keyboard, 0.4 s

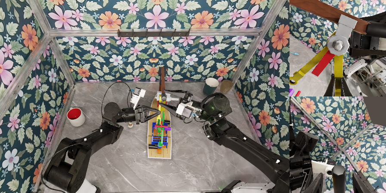R 74 495 392, -95 -20 24, 31 -75 58, 49. L 52 596 396, 99 -12 3, -7 -71 -70, 11. Camera 900, 0 78 63, 100 0 0

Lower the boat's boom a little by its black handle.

L> x11
